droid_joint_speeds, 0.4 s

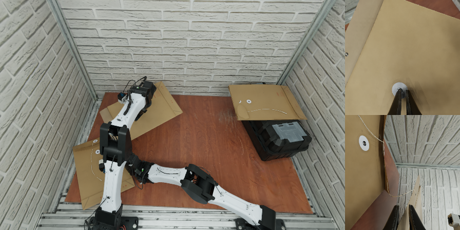R joints 69 165 134 24 26 -88, 338 357 79, 73 67 -12, 7 9 99, 16. L joints -13 131 124 -74 -32 -71, 488 279 134, 27 48 -84, 87 -49 0, 9. Camera -120 70 889, 63 0 -78, 1 -100 1

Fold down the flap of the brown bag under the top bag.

[-0.01, 0.01, -0.02, -0.03, 0.00, 0.00, 0.84, 0.00, -0.04, -0.05, 0.01, -0.01, 0.01, 1.00]
